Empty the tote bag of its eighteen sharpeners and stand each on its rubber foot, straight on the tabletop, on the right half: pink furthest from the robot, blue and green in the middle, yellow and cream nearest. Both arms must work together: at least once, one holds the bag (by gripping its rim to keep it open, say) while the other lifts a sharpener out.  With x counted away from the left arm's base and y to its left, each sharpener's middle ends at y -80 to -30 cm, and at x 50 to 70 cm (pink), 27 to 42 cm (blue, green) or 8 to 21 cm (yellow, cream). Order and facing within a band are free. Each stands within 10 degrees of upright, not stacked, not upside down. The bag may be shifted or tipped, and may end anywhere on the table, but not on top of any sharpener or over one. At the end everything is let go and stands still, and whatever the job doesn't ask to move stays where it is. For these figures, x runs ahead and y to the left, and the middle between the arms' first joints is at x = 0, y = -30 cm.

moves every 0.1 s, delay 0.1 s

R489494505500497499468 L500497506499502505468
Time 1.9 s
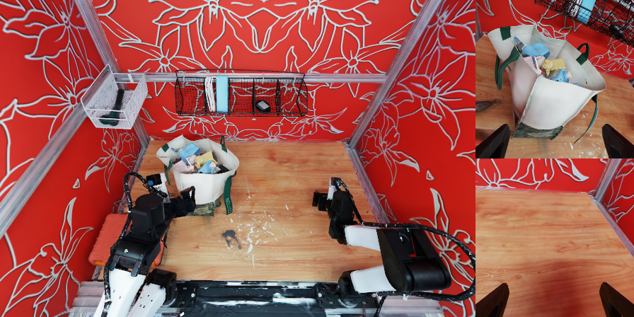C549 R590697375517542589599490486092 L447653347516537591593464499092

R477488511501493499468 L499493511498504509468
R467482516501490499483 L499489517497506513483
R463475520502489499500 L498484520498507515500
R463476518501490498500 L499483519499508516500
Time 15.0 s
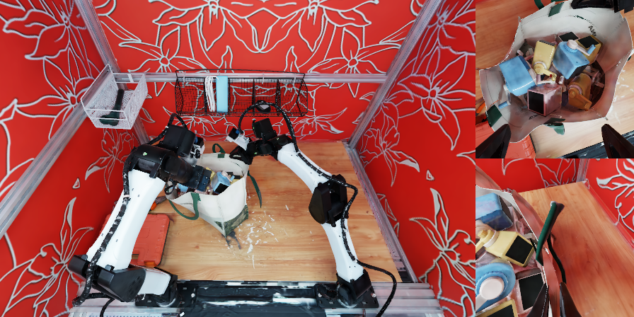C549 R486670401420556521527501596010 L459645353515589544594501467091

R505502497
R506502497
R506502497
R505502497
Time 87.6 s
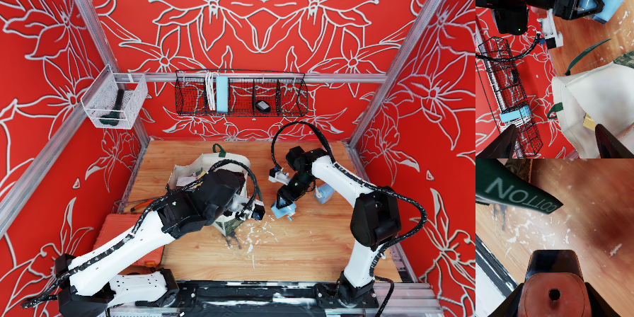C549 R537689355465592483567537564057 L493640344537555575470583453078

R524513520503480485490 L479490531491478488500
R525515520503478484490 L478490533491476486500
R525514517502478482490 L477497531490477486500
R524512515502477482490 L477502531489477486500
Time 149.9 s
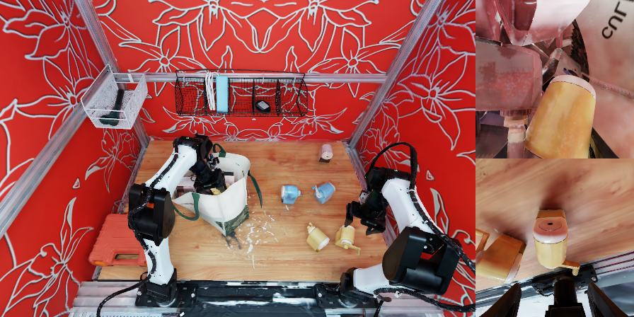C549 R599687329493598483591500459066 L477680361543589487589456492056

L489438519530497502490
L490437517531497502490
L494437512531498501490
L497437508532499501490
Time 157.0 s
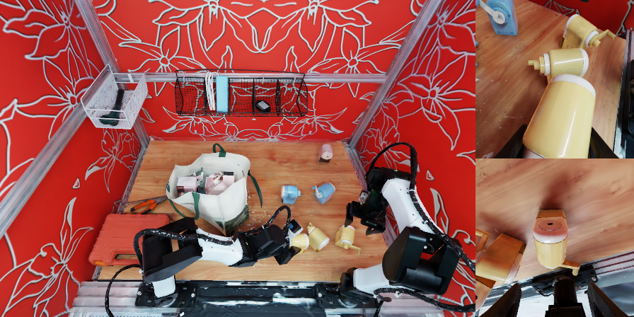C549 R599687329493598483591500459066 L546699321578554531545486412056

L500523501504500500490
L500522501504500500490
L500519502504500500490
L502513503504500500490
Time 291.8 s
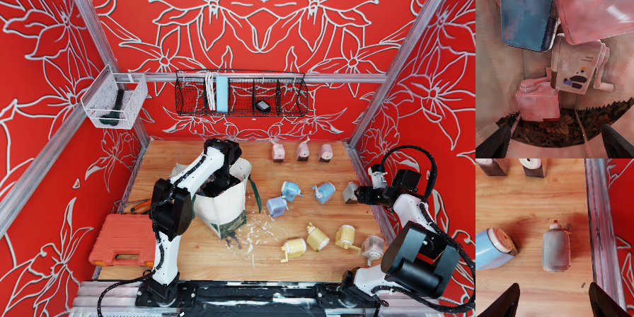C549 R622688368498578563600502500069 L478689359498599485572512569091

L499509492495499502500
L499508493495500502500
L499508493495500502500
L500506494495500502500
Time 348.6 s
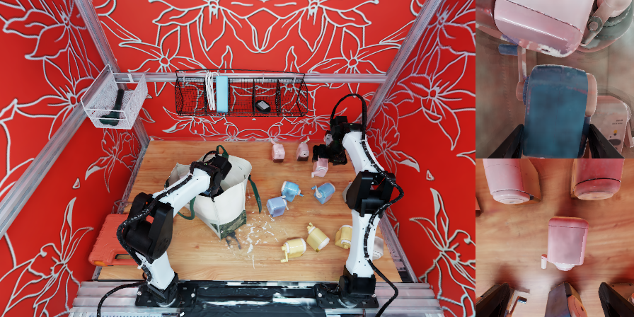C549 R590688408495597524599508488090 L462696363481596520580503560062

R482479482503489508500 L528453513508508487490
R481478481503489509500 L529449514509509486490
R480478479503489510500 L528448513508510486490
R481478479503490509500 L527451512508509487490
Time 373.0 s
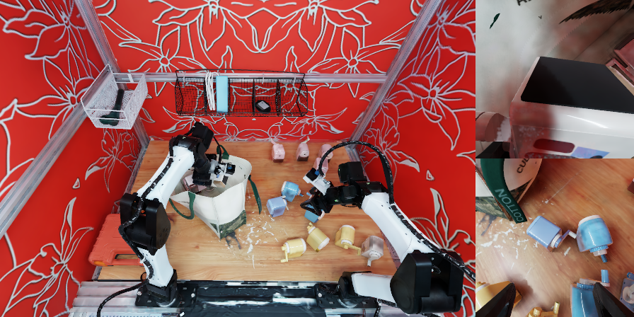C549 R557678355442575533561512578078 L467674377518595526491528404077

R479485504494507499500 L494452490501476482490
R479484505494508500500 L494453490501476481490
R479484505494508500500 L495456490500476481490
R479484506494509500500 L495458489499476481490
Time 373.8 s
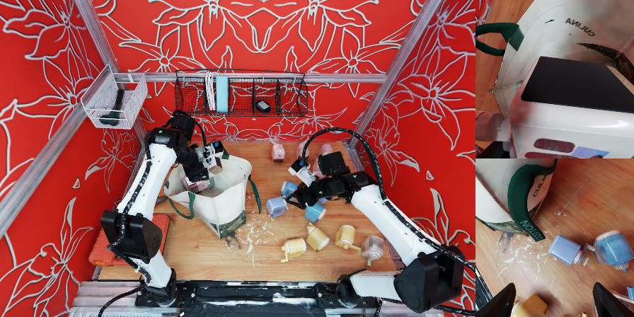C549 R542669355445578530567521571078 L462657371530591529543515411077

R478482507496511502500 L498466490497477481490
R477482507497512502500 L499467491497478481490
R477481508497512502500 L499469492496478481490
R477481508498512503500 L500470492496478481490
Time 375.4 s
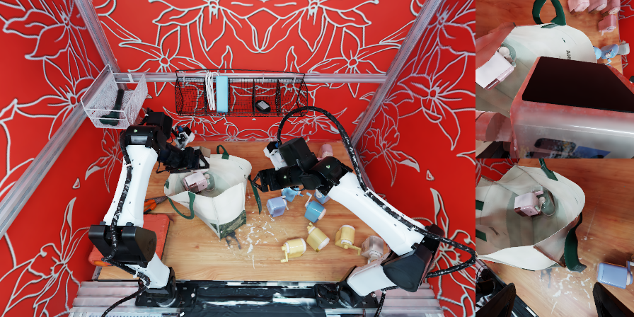C549 R514650356446574540583536543078 L461645364554580526584449483077

R476478510503511506500 L505484501491482482490
R476478509503511506500 L506485502490482482490
R475478508503510506500 L507488503489483482490
R474478508504510506500 L508488504489483482490
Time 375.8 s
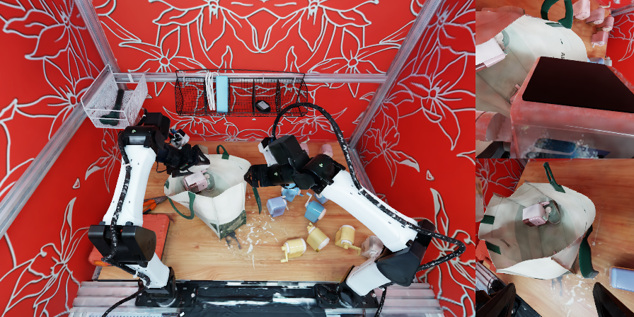C549 R507645357446572545584540537078 L462644364560576525577437507077

R475478507504510506500 L508489506489483482490
R475478506504510506500 L508489507489484482490
R475478506504510506500 L509489508489484482490
R475478506504510506500 L509489509489484481490
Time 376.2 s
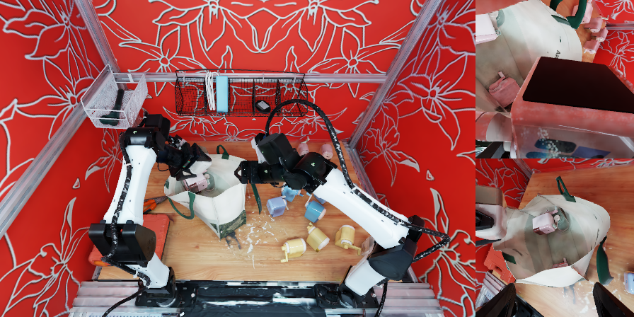C549 R499640357446568549584543533078 L465644364566572523565431531077

R476479505505510506500 L511490509488485481490
R477480504505510506500 L511490509488486481490
R479481504505509505500 L513488508488486481490
R480481504505508505500 L515489508487487481490
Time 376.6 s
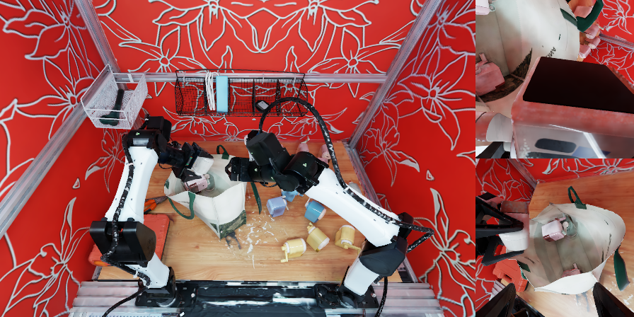C549 R492635356446565554584546529078 L468645365572566522548430553077

R484484505504507505500 L518488507487488481490
R487487504504507504500 L520486506487489481490
R491490504503506503500 L522485504488491482490
R492492505503505502500 L521483502491493483490
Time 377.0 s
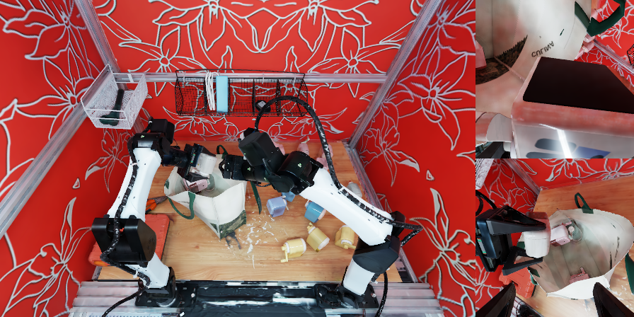C549 R488632356446562557584548526078 L472646367578559520529437572077

R494494505503504502500 L518482501494495485490
R495495505503503502500 L514482500497497487490
R494495504503503502500 L512480499500498489490
R494495504503502502500 L512480498501499490490
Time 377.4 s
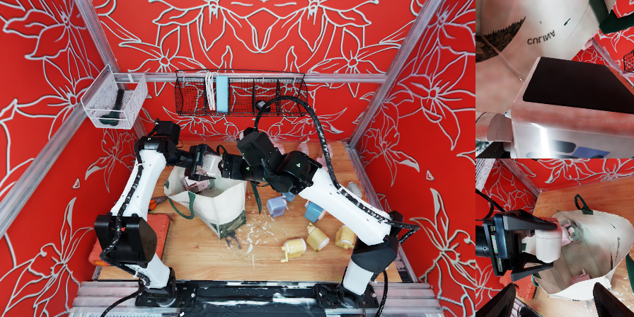C549 R488631356447562558584548525078 L476647367583553518518445582077

R494495504503502502500 L513480497501499490490
R495495504502501502500 L513480497501499490490
R497494503502501502500 L510481497503500492490
R498494501 L506481498505500493490
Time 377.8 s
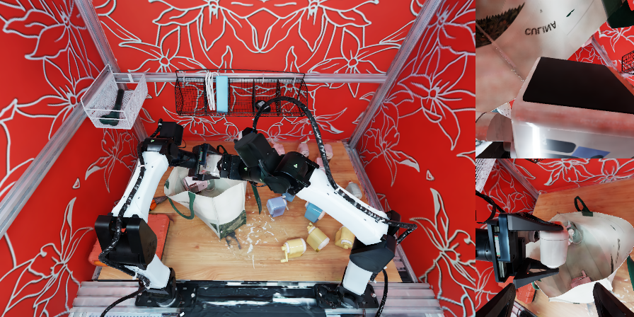C549 R487631357448561560584548524078 L480646367585550517512450586077

R499496500 L504482498506501495490
R499498500 L503483497507501495490
L503483497507502496490
L503483497507502496490
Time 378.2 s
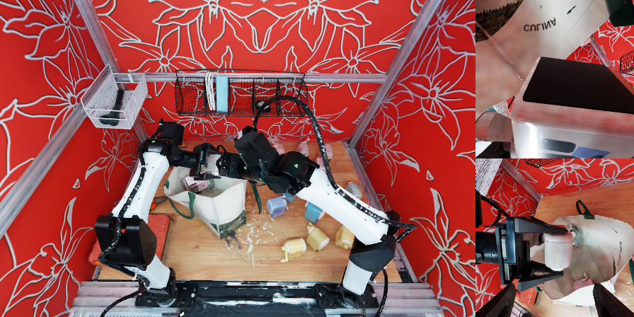C549 R487630357447559561584549525078 L480646367586548517510451586077

L502485498506502496490
L502489499505501497490
L501494500503501499490
L500498501
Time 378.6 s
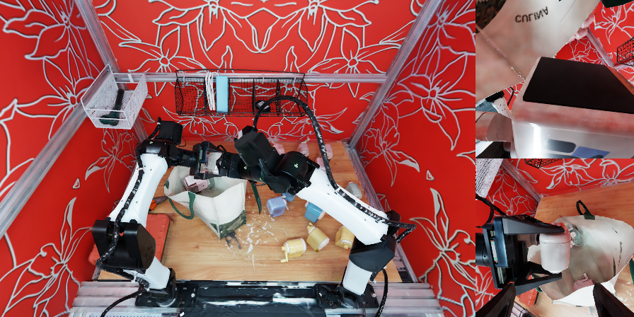C549 R487630357447559561584549525078 L481642366588544518510446584077

hold
hold
hold
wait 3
L499503501
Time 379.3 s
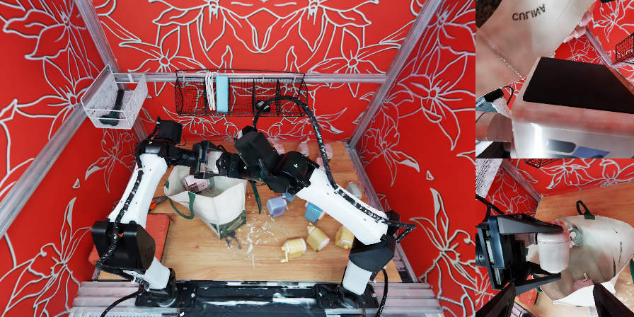C549 R486630357447559561584549525078 L481641366588544519510445583077

L499503501
L500503501
L500503501
hold
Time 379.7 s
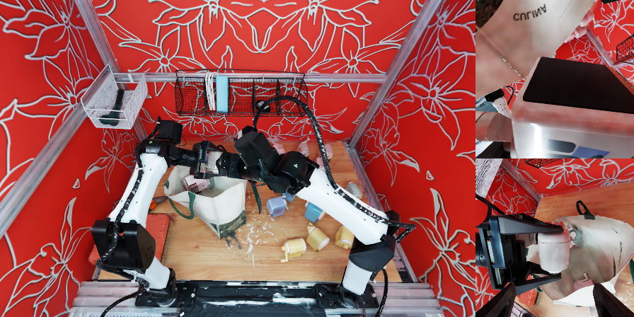C549 R486630357447559561584549525078 L481641366588544518510446583077

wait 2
R495506506500499501500
R490511514501498501500
R482518522501497502500
R477526528501497501500
R475528530
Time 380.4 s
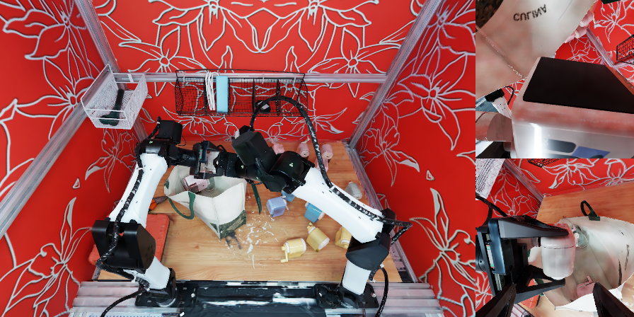C549 R483632360445558560582550526078 L481641366588544518510446583077

R475526527
R479517521502498501500
R484505517503498503500
R492493512504499504500
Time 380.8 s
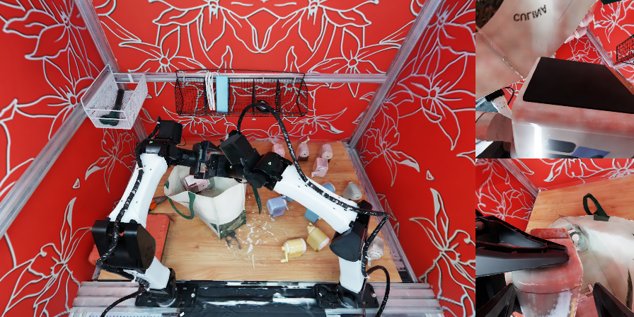C549 R476644367447562558584549525078 L481641366588544518510446583077

R496489508504499504500
R498491506503499502460
R498493505503499502460
R499495504503499501460
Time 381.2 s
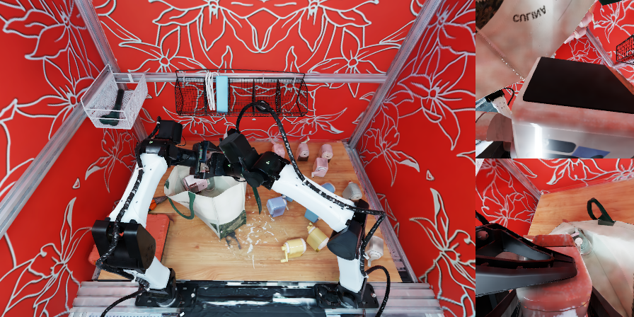C549 R475643369446560559583550526054 L481641366588544518510445583077

R499495504503499501460
R499495504502499501460
R499496503502499501460
R498496503 L500501499499500500515
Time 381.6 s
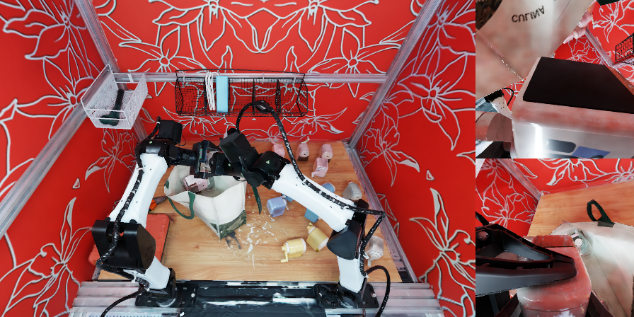C549 R475643369446560559583550526048 L481641367588544519510445583077

R499496502 L500501498499500500515
R499496502 L500501498499500500514
R499497501 L499501498
R499498499
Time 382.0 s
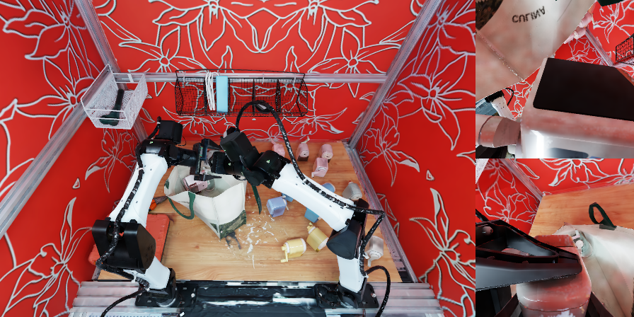C549 R475642370444559559582550528048 L481642367588544519510445583090

hold
L491495497
L482491495
L470485494
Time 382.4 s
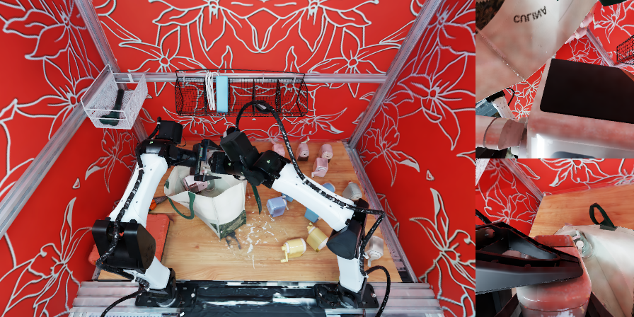C549 R475642370444558559582550529048 L480642366588544518510445583091

R501499501 L461481494500499500500
R507495491500499498490 L460490503500497504500
R512491482500497496490 L462501510499495507500
R515489478500496495490 L471507511498496508500
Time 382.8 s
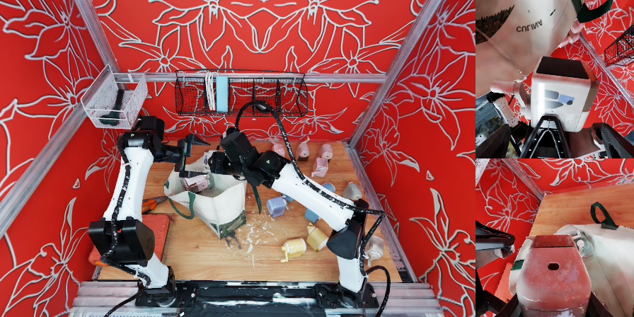C549 R475642369444559558582550529048 L468636367586546523508443582091

R524485469500494493490 L472507515501494510500
R530480460500492492490 L472504517503493512500
R534479453500490491490 L471500519505491514500
R536485452498490490490 L472494519507491515500
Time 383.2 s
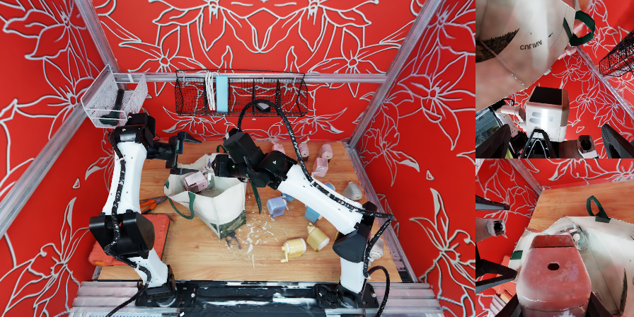C549 R479639363445562556583546532048 L460637371580552529508443581091

R537494452497490489490 L475491517508491515500
R537503453495490487490 L476488516509491515500
R539511454493490486490 L480484514510491514500
R540514455493491487490 L483479512512492514500
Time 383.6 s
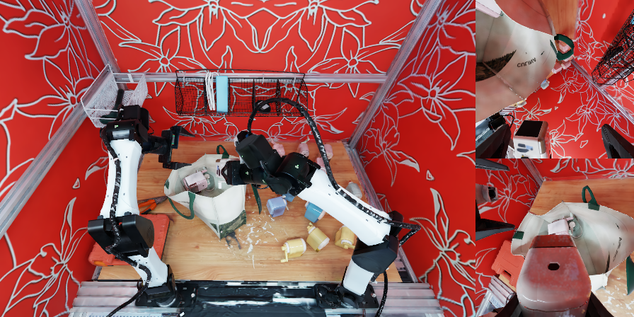C549 R488634352445566552584540537048 L455634375571559539511437577091

R540516455492491487490 L485475511513492514500
R539520456492492487490 L491470507514493514500
R538523458491492486490 L497467504515493514500
R538529460490492486490 L502466501515494514500
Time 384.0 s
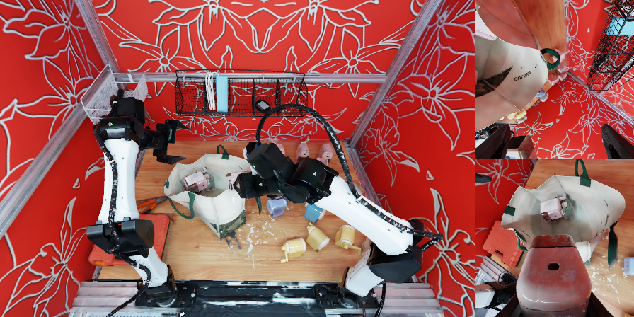C549 R497637341449574545585534540048 L452628377561563548516431570091

R536535463489492484490 L510475499512496514500
R534540465489492484490 L516483499509497514500
R532541467489492484490 L520493500505498514500
R529544469489492483490 L519508503500499513500
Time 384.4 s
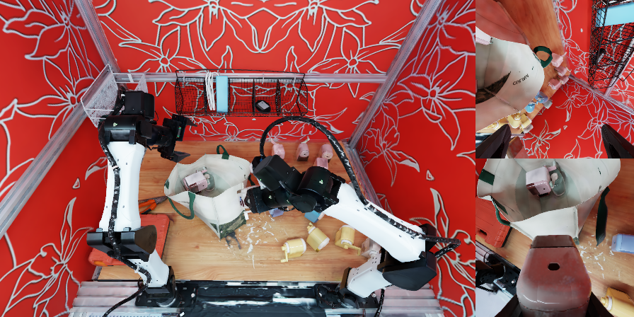C549 R506647334457583536587527541048 L459623375554566552527427564091

R527543472489492484490 L515520506496499512500
R525544474489492484490 L514533508491499512500
R521531478491493488490 L507530509491498509500
R520531479491493488490 L506536508489498509500
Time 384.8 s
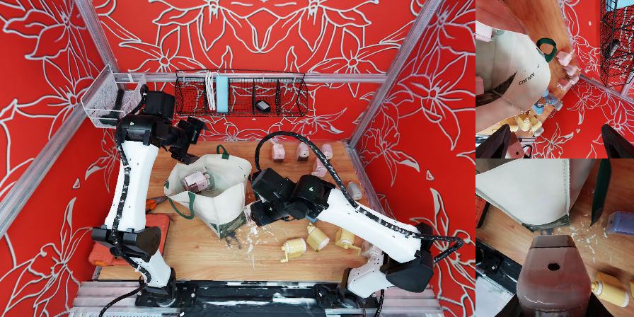C549 R511660329468591526588518544048 L467627374549573548538432563091

R519535480491493487490 L506539505489499509500
R520545479489492484490 L510544503487500510500
R517535482491493487490 L508534504490500507500
R515537483490492486490 L506535504489500508500
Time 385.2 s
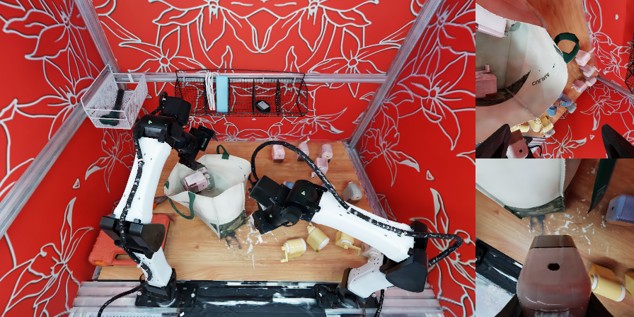C549 R514669326476595520588512546048 L471638374545581537545443569091

R515540483490492486490 L505538501488500508500
R516546482488491484490 L508542498487501510500
R518549482488491483490 L508548495485502511500
R518547482488491484490 L507548494485502511500
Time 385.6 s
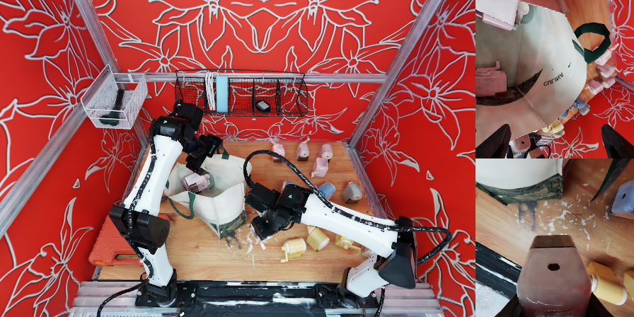C549 R515679324485598513586506550048 L475648373541587526551455573091

R519541482489492486490 L503543494487501510500
R518538483490493488490 L502543492487502511500
R517536484490493489490 L502544490486503511500
R517530485491495491490 L501537491488502510500
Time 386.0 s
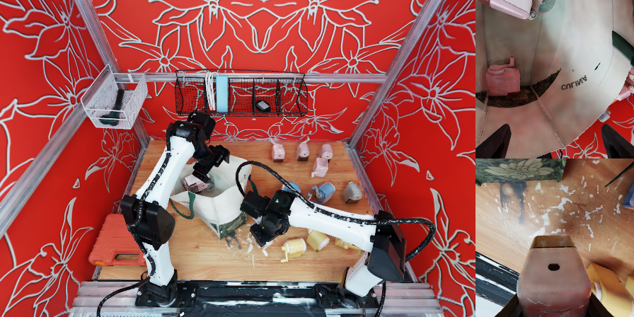C549 R516691323494600507583502555048 L478661369535593512557469576091

R516527485492496492490 L500540489487503511500
R516524485493497493490 L499541486486504512500
R515519486494497493490 L498534488489503511500
R516515486494498493490 L497537485487504512500
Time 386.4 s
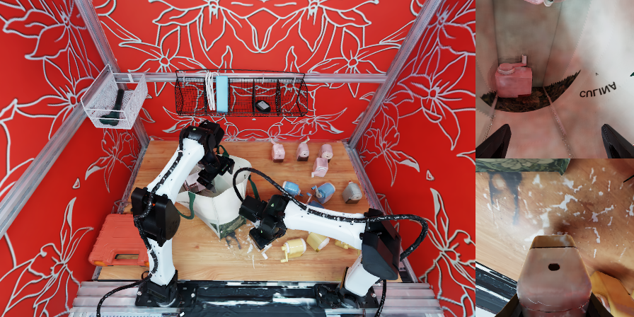C549 R516698323495600505582501557048 L480672366528596498562483577091

R516510486494498493490 L496538482486504512500
R517508486494498493490 L495530486489503510500
R518508485494498493490 L493533482487504511500
R519508485493498493490 L492534480486504512500
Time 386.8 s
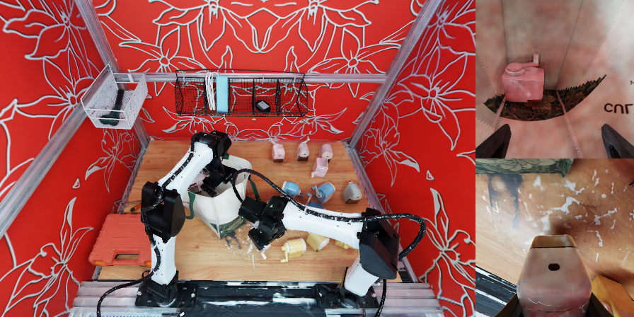C549 R516699323495600505582501557048 L481681361521597487566496575091

R517506486494498493490 L492535477485505513500
R513502489495499495490 L492535477485505513500
R509504493497500496490 L492523484490503511500
R506507495498500498490 L491512490494502508500
